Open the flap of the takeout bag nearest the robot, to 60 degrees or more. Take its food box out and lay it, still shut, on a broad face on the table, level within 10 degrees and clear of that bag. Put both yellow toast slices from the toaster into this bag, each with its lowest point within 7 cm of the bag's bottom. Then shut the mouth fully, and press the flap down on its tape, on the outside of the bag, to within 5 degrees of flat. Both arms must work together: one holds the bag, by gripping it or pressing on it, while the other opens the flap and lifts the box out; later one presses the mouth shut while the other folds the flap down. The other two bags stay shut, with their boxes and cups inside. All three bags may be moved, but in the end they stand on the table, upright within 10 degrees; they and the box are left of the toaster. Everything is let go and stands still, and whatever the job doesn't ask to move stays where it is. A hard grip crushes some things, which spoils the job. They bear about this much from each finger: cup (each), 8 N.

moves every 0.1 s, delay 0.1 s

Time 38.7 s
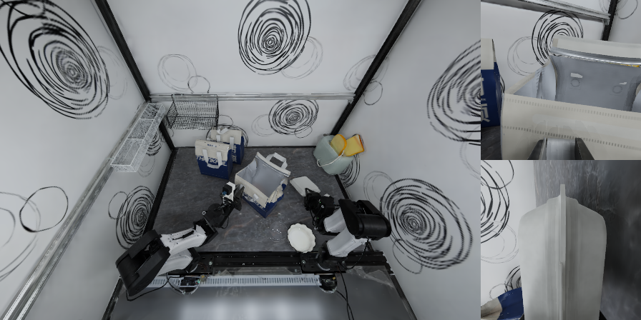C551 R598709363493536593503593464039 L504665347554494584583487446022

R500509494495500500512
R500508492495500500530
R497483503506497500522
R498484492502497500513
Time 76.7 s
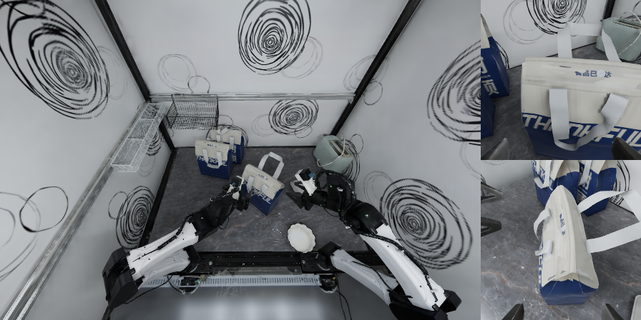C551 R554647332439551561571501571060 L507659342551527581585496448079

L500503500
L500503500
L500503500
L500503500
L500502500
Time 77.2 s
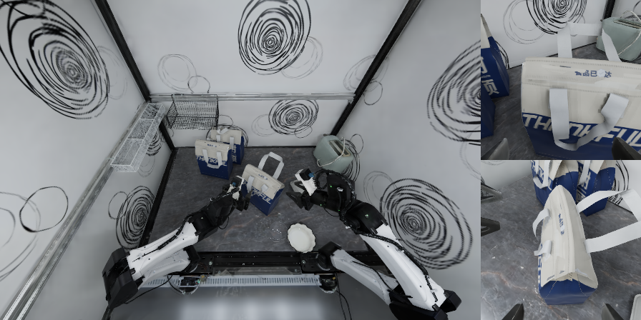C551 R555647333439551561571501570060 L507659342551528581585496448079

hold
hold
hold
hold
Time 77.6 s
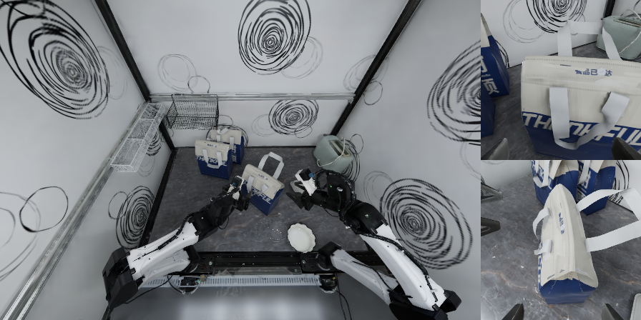C551 R555647332440552561571501570060 L507659342551528581585497448079

hold
hold
hold
hold
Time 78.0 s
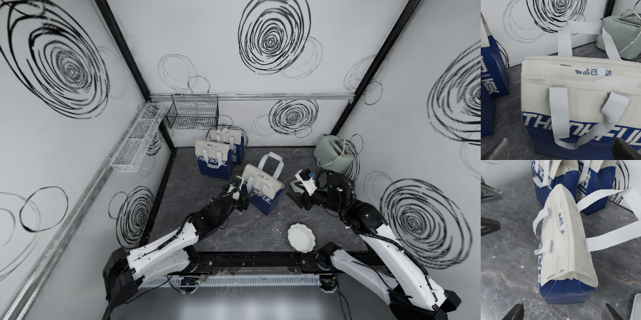C551 R555647332440552561571501570060 L507659342551528581585497448079

hold
hold
hold
hold
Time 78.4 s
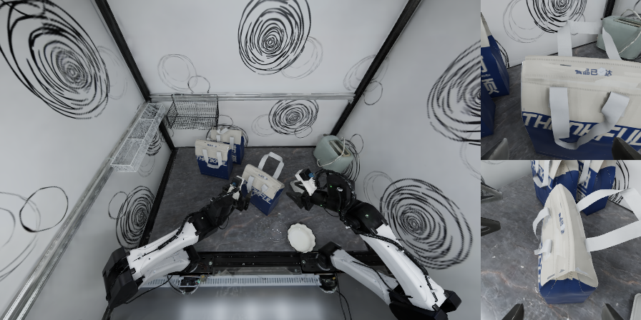C551 R555647332440552561571501570060 L507659342551528581585497448079

done
